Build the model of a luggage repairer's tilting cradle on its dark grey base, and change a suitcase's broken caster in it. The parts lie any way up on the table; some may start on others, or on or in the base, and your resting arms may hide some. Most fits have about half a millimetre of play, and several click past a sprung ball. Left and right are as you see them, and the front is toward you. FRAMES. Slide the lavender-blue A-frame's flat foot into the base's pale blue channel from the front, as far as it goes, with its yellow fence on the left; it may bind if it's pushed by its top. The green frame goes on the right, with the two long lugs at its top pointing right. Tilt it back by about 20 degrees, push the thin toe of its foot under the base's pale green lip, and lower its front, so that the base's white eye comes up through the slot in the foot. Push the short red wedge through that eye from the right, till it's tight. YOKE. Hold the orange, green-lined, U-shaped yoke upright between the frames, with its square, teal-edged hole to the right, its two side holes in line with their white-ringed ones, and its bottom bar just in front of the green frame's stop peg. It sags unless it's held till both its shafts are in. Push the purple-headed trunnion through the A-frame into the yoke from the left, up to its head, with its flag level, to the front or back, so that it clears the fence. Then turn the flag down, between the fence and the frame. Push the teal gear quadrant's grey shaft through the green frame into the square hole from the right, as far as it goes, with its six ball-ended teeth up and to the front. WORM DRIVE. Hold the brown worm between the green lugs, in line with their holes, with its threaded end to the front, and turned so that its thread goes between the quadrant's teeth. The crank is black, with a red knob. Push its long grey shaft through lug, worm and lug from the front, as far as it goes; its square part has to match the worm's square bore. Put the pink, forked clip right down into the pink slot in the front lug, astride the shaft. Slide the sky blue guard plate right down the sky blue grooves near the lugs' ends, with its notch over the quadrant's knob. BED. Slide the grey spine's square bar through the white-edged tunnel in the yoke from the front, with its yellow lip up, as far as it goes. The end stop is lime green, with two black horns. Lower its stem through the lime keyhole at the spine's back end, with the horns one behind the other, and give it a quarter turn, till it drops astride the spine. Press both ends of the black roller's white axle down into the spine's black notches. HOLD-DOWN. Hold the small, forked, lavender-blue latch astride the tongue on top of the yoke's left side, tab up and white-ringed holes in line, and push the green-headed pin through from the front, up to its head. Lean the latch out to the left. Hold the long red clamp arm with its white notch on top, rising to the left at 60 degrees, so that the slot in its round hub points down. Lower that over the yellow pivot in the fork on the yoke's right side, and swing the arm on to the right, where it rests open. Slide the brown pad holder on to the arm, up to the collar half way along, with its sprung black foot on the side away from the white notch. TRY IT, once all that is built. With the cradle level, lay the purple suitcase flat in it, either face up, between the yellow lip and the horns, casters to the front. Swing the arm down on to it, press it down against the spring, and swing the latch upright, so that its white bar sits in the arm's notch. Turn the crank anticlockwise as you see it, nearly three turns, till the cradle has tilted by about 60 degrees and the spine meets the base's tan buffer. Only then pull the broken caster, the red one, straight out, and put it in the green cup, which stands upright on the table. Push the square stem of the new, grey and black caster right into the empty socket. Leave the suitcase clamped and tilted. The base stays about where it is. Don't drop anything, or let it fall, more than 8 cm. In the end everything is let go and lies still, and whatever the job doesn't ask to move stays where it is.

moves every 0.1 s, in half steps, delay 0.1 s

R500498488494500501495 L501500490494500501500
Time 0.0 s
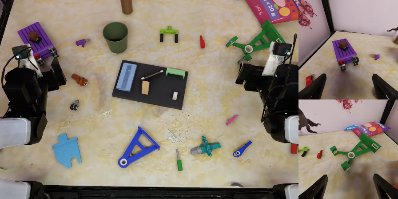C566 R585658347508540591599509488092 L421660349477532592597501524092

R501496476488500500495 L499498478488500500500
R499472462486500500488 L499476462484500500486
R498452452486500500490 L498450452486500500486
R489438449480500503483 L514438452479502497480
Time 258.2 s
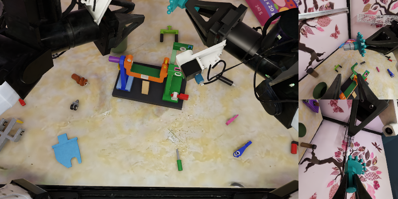C566 R524592336424494565489403478015 L499600335581530551551508414033

R552634493478446503490 L508650453486588532505
R556634483478444505490 L504636453489582526500
R567610459485446508490 L502632455489576522505
R574594446491448509490 L501632458486570520500
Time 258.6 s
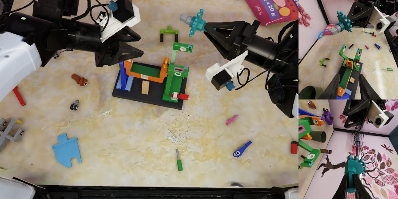C566 R537614339414501551494401491016 L499625333586548515513507401039

R563598438493454507490 L513616474484558518507
R550604437493458507490 L525598489484548514505
R500602456493466507490 L539554507487530506507
R461594479495474505490 L548524516486518502500
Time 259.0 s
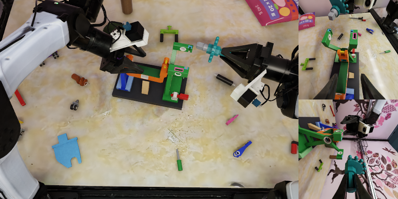C566 R549632333406499535500400498016 L500643334582557491487504401047

R438574488499482504490 L548504510488510500505
R432560487500486502490 L541498509488506500500
R450550488496490502490 L526506495484504500500
R463546493492494501490 L515512488482502502500
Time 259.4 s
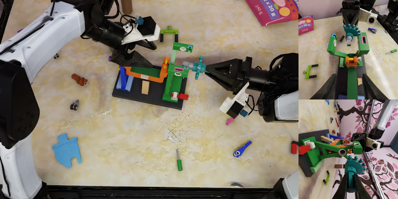C566 R541644330403498523502400499016 L507643339581557489481508402053

R480532499490500501490 L508516483480502503500
R490522501492502501490 L508514481480502503500
R496516502492502501490 L508514481480502503500
R498518502490502501490 L508514483480502503500
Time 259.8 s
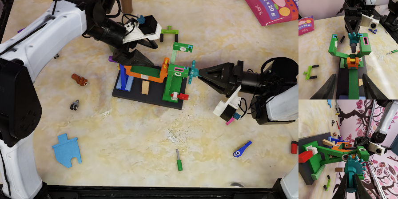C566 R537646329402497521502400498016 L507643340581557488481507402053

R498520502488502500490 L508512483482502502500
R498520502488502500490 L504506485488500500500
R498518502488502500490 L501500490492500499500
R498516500490502499490 L499496494
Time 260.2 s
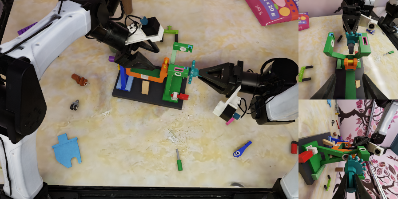C566 R537647329402497522503400500016 L508645338581557484480501402053

R498512498494500499490
R498508498
hold
hold
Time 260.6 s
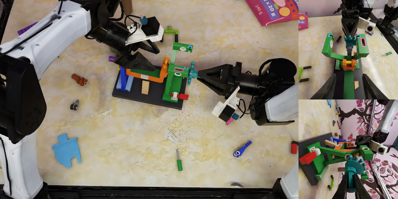C566 R537649329402498522502400504016 L508645337581556483480499402053

hold
hold
hold
L508504501
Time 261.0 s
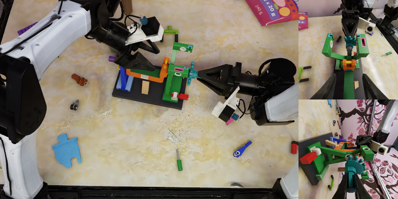C566 R537649329402499522502400503016 L508645337581556483480499402053

L516508500
L522514499
L524518497
L522522497
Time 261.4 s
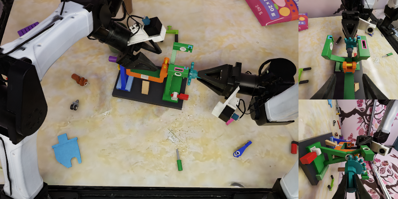C566 R537649329402499522502400503016 L510645337581556483480499402053

L518522500
L514518502
L512518502
L512520500
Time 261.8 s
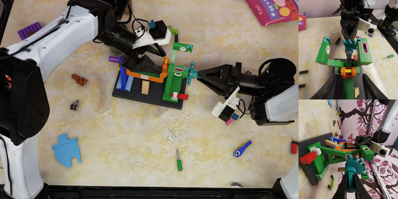C566 R537649329402499522502400503016 L513646336581555482479499402053

L512522498
L508520499
L506514503
L502510504
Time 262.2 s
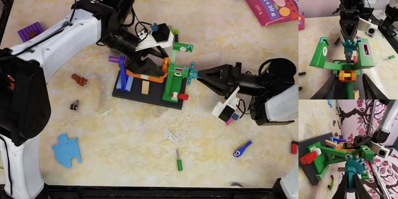C566 R537649329402499522502400503016 L514648335581555482479498402053

L501508504
L501510504
L501508504
L500508502
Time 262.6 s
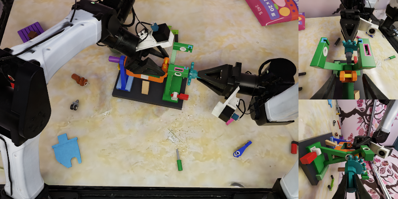C566 R537649329402499522502400503016 L515648335582555482480498402053

L498508502
L498508502
L498504502
hold
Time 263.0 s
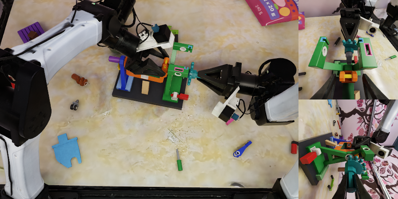C566 R537649329402499522502400503016 L515649335581556483480499402053

hold
L500500500498500500460
L500500500498500500460
L500500500498500500465
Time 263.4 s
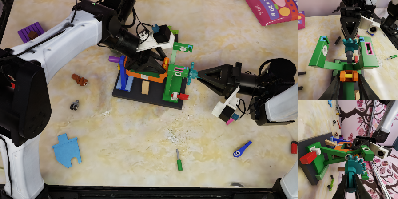C566 R537649329402499522502400503016 L515649336581556483480499402032

L500500500498500500472
L500500500498500500472
L500500500498500500472
L500492502497500494490
L501486504496500486490
L499484504496500482490
L500482500493500481490
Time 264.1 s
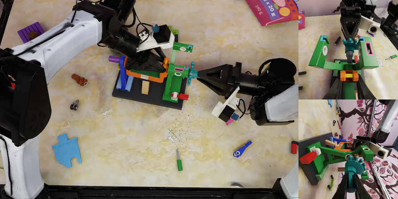C566 R537649329402499522502400503016 L515649336581556483480499402028

L500484500496500482490
L498488498496502486490
L498488498499502490490
L498490498499502490490
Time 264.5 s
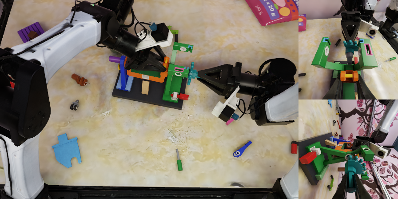C566 R537649329402499522502400503016 L515649336583553482480498402028

L498490498499502490490
L498490498499502492490
L498492498
L498496500
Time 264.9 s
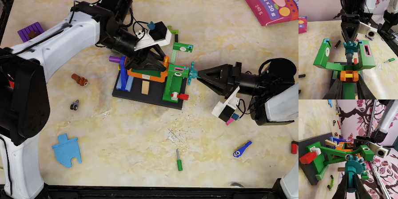C566 R537649329402499522502400503016 L515648336585550481480497402028

hold
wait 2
R498502502498500500490 L500498500502500498490
R496504502496502502490 L500498502
R496504502
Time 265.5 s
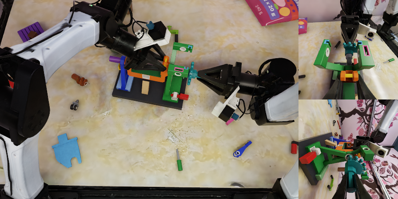C566 R537649329402498522502400503016 L515647335585548481480497402028

R498502502
R500498502
R501498504
hold
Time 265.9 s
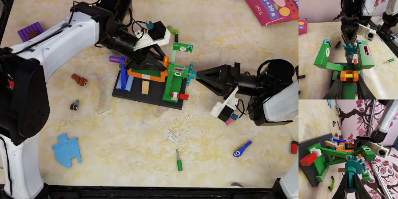C566 R537650329402498522503400504016 L515647335586548481480497402028

hold
hold
hold
hold
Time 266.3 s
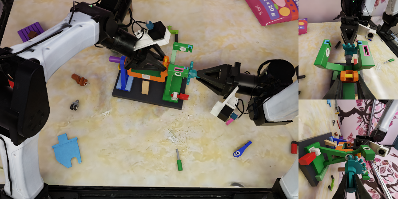C566 R537649330403498523503400504016 L515647335586548481480497402028

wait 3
R498502498500498498490
R496502499
R494502501
R494498501
R496496502
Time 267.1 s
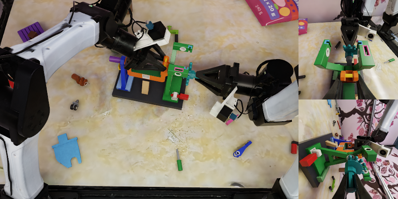C566 R536650330402498522503400505016 L515647336586548481480498402028

R496496502502498498490
R495494505
R492494503
R488494502
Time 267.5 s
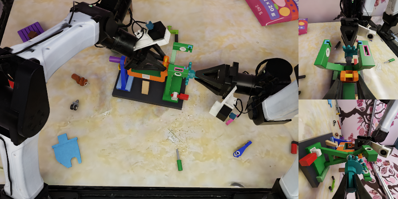C566 R536650330402499522502400505016 L515647336586548481480498402028

R484494500
R482494500
R478496503
R476496503
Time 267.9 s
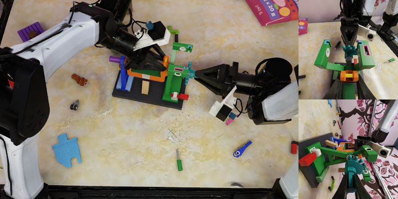C566 R535650330402499522502400504016 L515647336586548481480498402028

R480500501
R488500502
R490500501
R488500500
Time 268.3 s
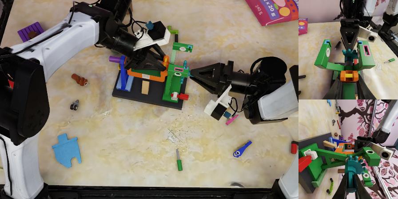C566 R532650331402499522502400504016 L515647336586548481480498402028

R490500497
R492500497
R494500497
R494500497
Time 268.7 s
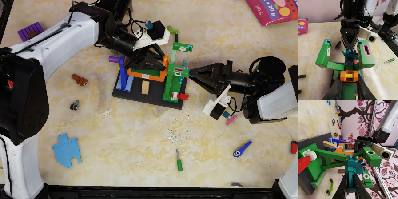C566 R532650331402499522502400504016 L515647336586548481480498402028

R494500497
R494500497
R494500497
R496500499
R496500499 L502500500502500498514
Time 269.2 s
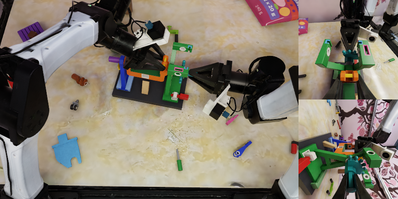C566 R531649331402499522502400504016 L514647336586548481480498402028

R496500497 L502500500502500498509
R496500497 L502500500502500498508
L499502496
L497504492494500503500
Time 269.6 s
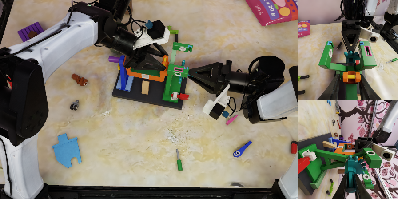C566 R531649331402499522502400504016 L515647337586547483480501402037

L497504494494500503500
L497504494494500503500
L497504494
L498502496
hold
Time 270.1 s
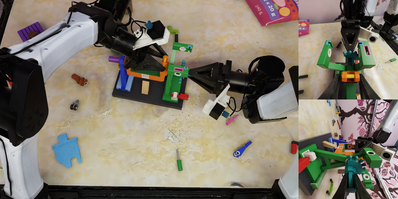C566 R531649331402499522502400504016 L515647336586548482480499402037

hold
hold
hold
hold
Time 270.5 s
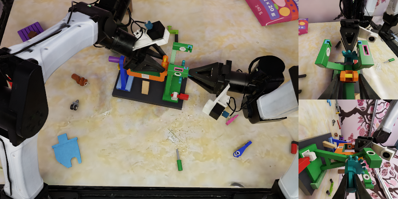C566 R531649331402499522502400504016 L514647336586548481480498402037

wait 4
R496500499
R492500499
R490500499
R486500500
